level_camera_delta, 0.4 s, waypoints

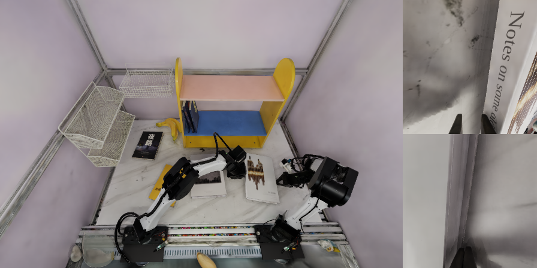R 420 879 364, -56 82 15, 83 56 5, 0. L 228 859 394, 55 83 -2, 83 -55 -3, 13. Camera 893, 0 78 63, 100 0 0

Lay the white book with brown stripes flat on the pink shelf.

R494502492496498504500 L528439497504502464524
